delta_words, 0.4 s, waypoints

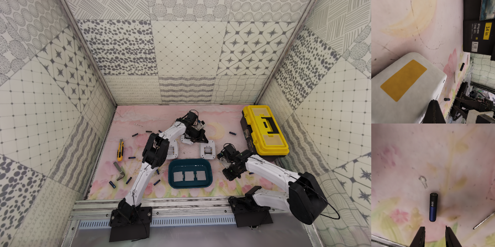R 267 858 283, -1 100 2, 84 -1 54, 26. L 152 838 493, 79 58 -20, 54 -81 -22, 0. Camera 902, 2 80 61, 100 -2 0

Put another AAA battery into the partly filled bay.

R left 10 up 7 away 16 tipaway 4 cw 2 tipleft 3 open 1 L left 5 down 10 away 1 tipnear 1 ccw 1 tipleft 2
